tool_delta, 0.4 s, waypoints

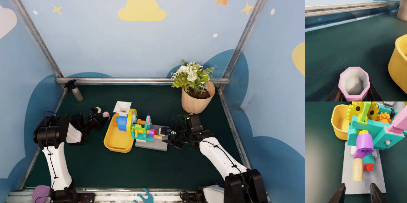R 69 761 386, -73 62 29, 15 -26 95, 41. L -303 871 583, 60 27 75, 78 -1 -62, 38. Camera 898, 0 77 63, 100 0 0

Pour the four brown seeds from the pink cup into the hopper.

R500500500500500500501 L500501503500500502462
